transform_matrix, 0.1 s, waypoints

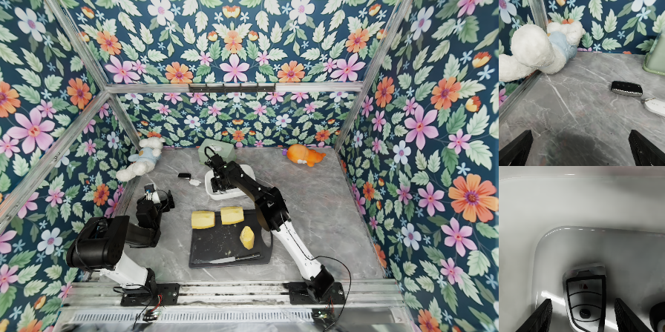R 456 81 21, 27 25 -93, 32 -93 -16, 60. L 379 353 87, 94 22 -27, 21 -98 -7, 93. Camera -112 -63 889, 63 0 -78, -1 -100 -1
right matrix: 0.908 0.319 0.273 0.456 0.253 -0.934 0.251 0.081 0.336 -0.159 -0.929 0.021; gripper: 0.060
left matrix: 0.280 0.206 0.938 0.379 -0.005 -0.976 0.216 0.353 0.960 -0.065 -0.272 0.087; gripper: 0.093

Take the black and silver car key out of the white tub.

right matrix: 0.900 0.316 0.299 0.458 0.241 -0.934 0.263 0.082 0.363 -0.165 -0.917 0.025; gripper: 0.056
